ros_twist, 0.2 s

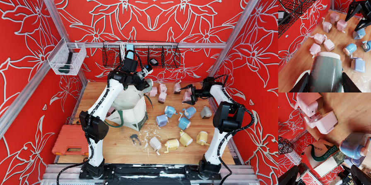R 454 -250 170, 28 79 -55, -68 -24 -69, 90. L 436 28 315, 46 -60 -65, -84 -53 -11, 55. Camera -135 67 880, 65 0 -76, 0 -100 0

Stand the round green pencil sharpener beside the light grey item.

right_twist: {linear: {x: -0.020, y: 0.023, z: 0.009}, angular: {x: 0.17, y: 0.43, z: -0.13}}
right_gripper: {position: 0.091}
left_twist: {linear: {x: 0.025, y: -0.131, z: -0.069}, angular: {x: 0.18, y: -0.18, z: -0.19}}
left_gripper: {position: 0.015}
